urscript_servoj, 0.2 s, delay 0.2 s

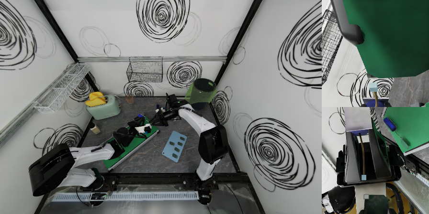R joints 22 103 87 -57 -67 42, 284 -17 246, -25 90 -36, -30 -43 -85, 22. L joints -44 84 28 53 -18 64, 334 51 215, 90 -44 -4, -22 -36 -91, 19. Camera -55 -71 801, 64 0 -77, 0 -100 0
servoj([0.3884, 1.8030, 1.5239, -0.9993, -1.1781, 0.7340]) # right
rq_move(193) # right
servoj([-0.7708, 1.4601, 0.4908, 0.9240, -0.3207, 1.1245]) # left
rq_move(204) # left

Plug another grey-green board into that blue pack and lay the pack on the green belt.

servoj([0.3860, 1.8166, 1.5177, -0.9591, -1.1739, 0.7486]) # right
rq_move(255) # right
servoj([-0.7805, 1.4599, 0.4929, 0.9225, -0.3158, 1.1241]) # left
rq_move(255) # left
